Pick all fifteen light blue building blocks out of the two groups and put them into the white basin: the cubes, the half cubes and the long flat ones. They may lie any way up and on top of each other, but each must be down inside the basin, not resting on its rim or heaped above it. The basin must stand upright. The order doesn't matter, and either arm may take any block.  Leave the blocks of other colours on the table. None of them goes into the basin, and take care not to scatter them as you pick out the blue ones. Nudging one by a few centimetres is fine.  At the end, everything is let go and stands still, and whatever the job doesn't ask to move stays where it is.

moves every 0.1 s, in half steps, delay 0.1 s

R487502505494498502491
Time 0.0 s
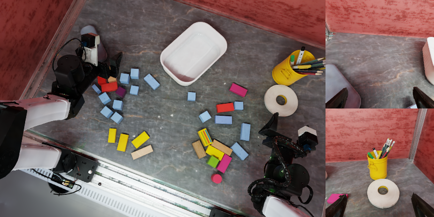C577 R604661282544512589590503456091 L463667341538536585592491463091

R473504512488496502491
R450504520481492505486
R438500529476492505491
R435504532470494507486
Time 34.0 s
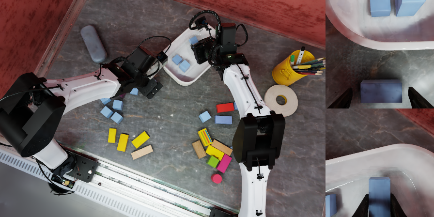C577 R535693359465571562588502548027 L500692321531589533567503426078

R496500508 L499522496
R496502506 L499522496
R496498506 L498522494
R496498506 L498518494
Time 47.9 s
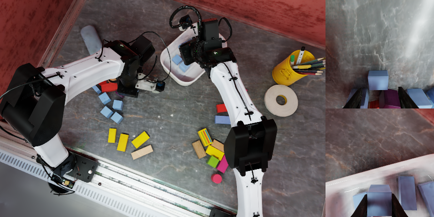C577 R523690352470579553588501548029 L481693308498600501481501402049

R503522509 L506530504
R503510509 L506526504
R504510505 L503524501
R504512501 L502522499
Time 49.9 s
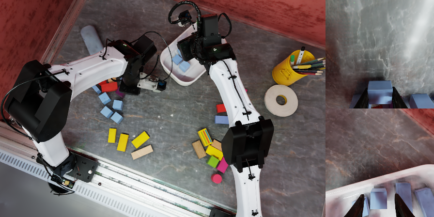C577 R524687351471581551588501548041 L483692310498600501482501402030

R541398427504494499500 L525440510504480492490
R544382433511494500500 L528446507501478491490
R531396457514494503500 L524456502501482491490
R527412456512492504500 L529458504501482491490
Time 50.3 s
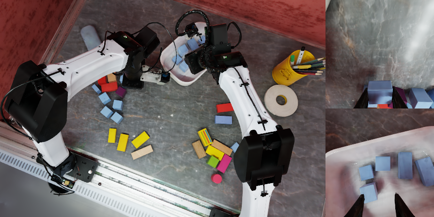C577 R531681338473584547587500549041 L487685314500600504491504401030

R528428447510492503500 L533460503498480490490
R524442449505492502500 L530464502498484490490
R527436445508492504500 L534468505498482490490
R530430442510492505500 L535472502497480491490
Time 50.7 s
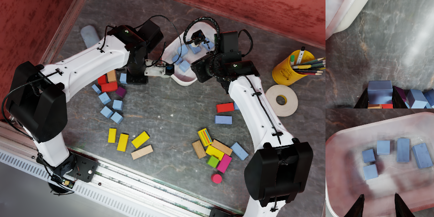C577 R535679331473585546586499551041 L490681316503600506499506400030

R523436447508492504500 L532474501497482492490
R527436445508492504505 L536470504498480490490
R528442443510490503505 L536468504500478489490
R524454442506492504500 L531474504498482490490
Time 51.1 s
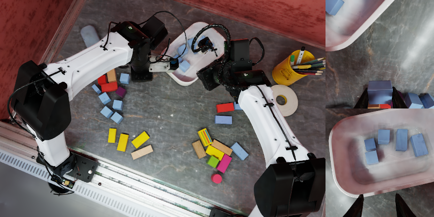C577 R540677321473586544585499553045 L495679318505600507508507401030

R527454441506492504500 L536474506500480489490
R529452440508490504500 L541474508500478487490
R523456447508492504500 L536476506500482489490
R525456442508492504500 L539474507500480487490
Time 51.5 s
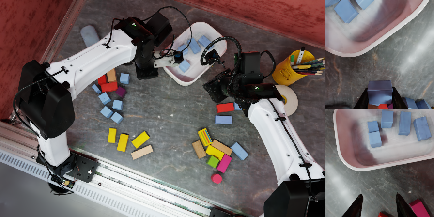C577 R546677311473587542584499554045 L500677321508599509517508402030

R526460437505490502500 L541474508500478487490
R520464444505492502500 L537476508500480487490
R525466440503492503500 L539478509500480487490
R526472431503490503500 L542478510502476487490
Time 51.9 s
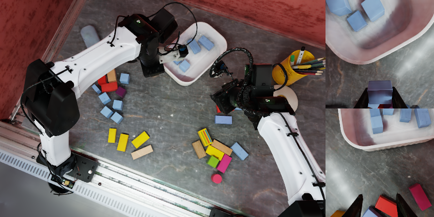C577 R550677304474587541583498556045 L503675323509599510525507403030

R522474437501490504500 L540478511502480489490
R524474432501490504500 L543478512502478487490
R523476430503490503500 L546478515502476487490
R516478434501492504500 L539480513502480489490
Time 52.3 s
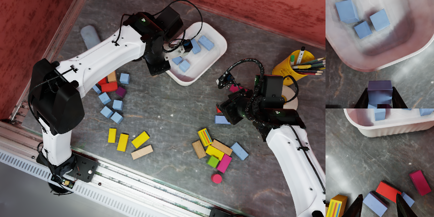C577 R556677294474588540581498558045 L509674326512599512536507407030

R521480430501490504500 L541484513502480487490
R523480428501490504500 L541488513503478486490
R518484434499490504500 L537486514504480488490
R518484427499490503500 L545486518505478485490
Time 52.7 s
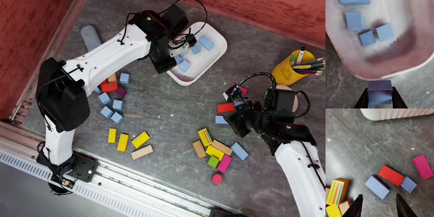C577 R562678284474589538581498559045 L513674328514598513545506411030

R519486423499488503500 L548484521505476485490
R513488431499490504500 L541484519506480487490
R516494426498492505500 L542486521508478486490
R515500424499490504500 L542486521508478486490
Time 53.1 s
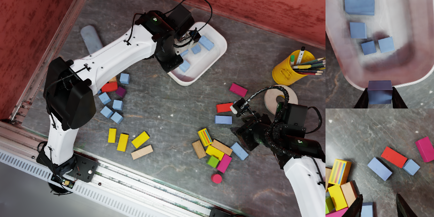C577 R566679276475590536579497561045 L518675330516598515553504415030

R511500432498492505500 L537484520509482488490
R509502433499490504500 L538484522509482488490
R506502440500490506500 L535484521509482488490
R507506438500490506500 L535484521509482488490
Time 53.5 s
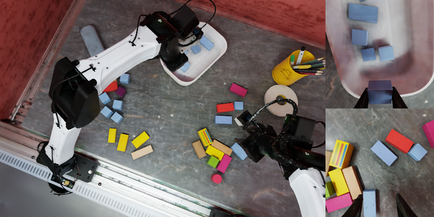C577 R571683266475591534578498563045 L522675332518597518560504420029

R502508448500492506500 L533484520507484489490
R496506459502492506500 L530484517507486491490
R492506467502492506500 L527482516507488491490
R494502477505494507500 L524482513508490493490
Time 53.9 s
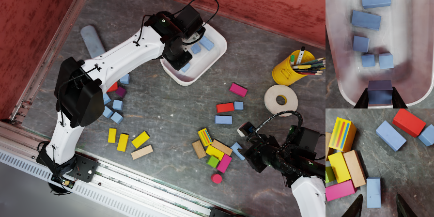C577 R573687259474592530577500564045 L524676334518596519565503424029

R494496483507496506500 L522482513508490493490
R494496485507496506500 L522482513508492493490
R492496484507496506500 L522482513508492493490
R493496486507496506500 L522482513508492493490
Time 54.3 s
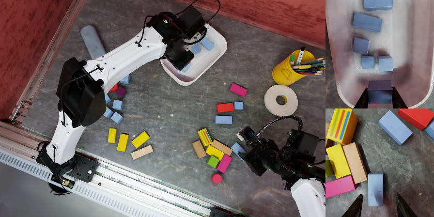C577 R574690258474592531576499565045 L525676334518596520568503426030

R491494486505498507500 L522482513508494493490
R490490491505498507500 L519482512508496493490
R489486493505498507500 L517482511506496493490
R489486493505498507500 L515480512506498493490
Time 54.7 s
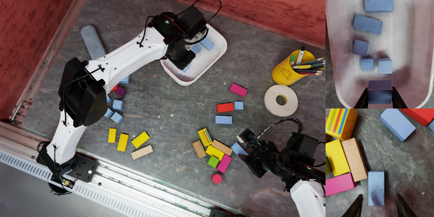C577 R574691257475592531575499566045 L526676335519596521569502428029

R488486491505498507500 L514480510506498493490
R488486491503500508500 L514482508506498493490
R486486492503500508500 L511484507505498496490
R488486491503500508500 L508486505505498496490
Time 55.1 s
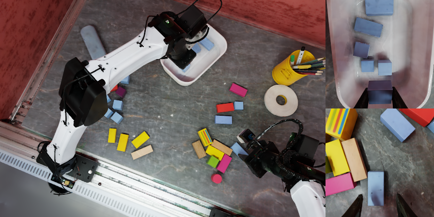C577 R574690257474591532575498566045 L527675336520595522570502428029

R490490491500500506500 L506488504
R493496492
R494500496
hold
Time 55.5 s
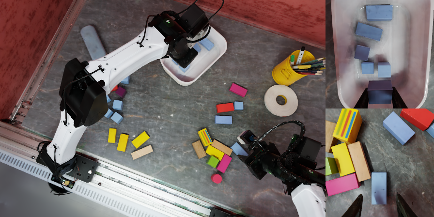C577 R573689256472590533575500566045 L528674336521595524570503429029

hold
hold
R503530503 L509526501
R505560502 L518552504
R503566503 L518570502
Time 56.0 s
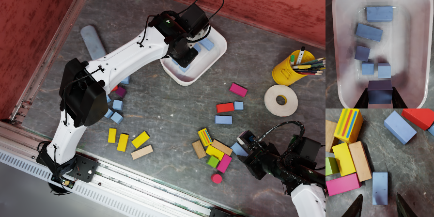C577 R573692255471590532575501566045 L530674337522594525570503429029

R505554507 L510586498
R511524517507498495500 L501570497
R509510520509498495500 L498544501
R507506512506500498500 L501520504
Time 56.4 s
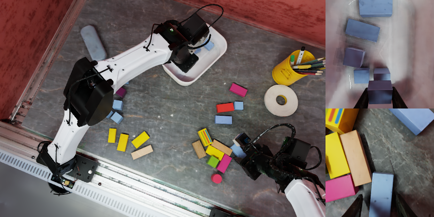C577 R573698255471590532575501566046 L531683336521595524570503429029

R505508507 L499516503
R503508503 L497516499
R503508501 L495518498
R503506501500500500472 L495518498497500503514
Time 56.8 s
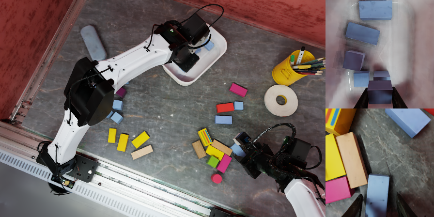C577 R573698256471590533575500566046 L531683337522594525570502429029

R502504499500500500472 L495516498497500503514
R501502502500500500485 L496512499499500503510
R500502500499500498491 L497508499
R500502500499500498491 L498504501
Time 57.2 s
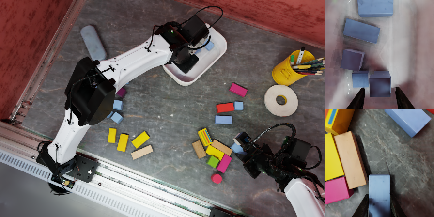C577 R573699256471590533575500566027 L531685337521595524570503429042

R500502500499500498491
R501480502 L507470506
R501456502 L512440510
R500432506 L505420507498498501500
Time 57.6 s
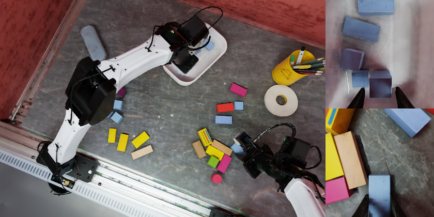C577 R573698255471590532575501566027 L532683337521595524570503429042

R501412515 L488412496496496501500
R493422539504506499490 L461438476491490505500
R479444554503508501490 L446456462488488509500
R470462564499512503490 L442454457489486506500
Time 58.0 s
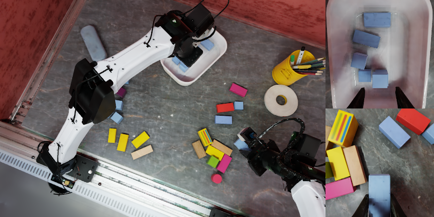C577 R572687261471589535575498566027 L530677337518596522572502430042

R474470574501516502490 L443434461494484502500
R482472583503520501490 L445422467497482499500
R484470591506522500490 L444426469499482496500
R484468595508522499490 L441440468497480499500
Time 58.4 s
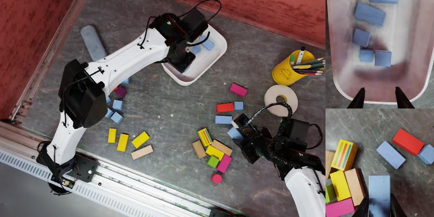C577 R566686271470589535578502563027 L523673331514597519576502435042

R483466598510520498490 L437454468496480499500
R483466598510520498490 L438458470496480499500
R483466600512522498490 L438462470496480499500
R483466600513522500490 L440460471497480499500
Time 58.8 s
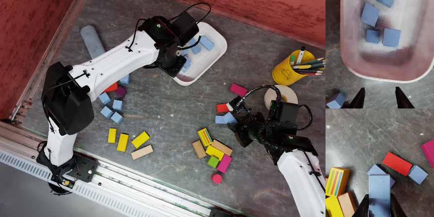C577 R562683283471588538582502558027 L514673325509599515581501442042

R481466601513520500490 L442462470497480499500
R482464602513520500490 L442464470497480499500
R480464603513520500490 L442468470497478499500
R478464602513520500490 L440472471497478499500
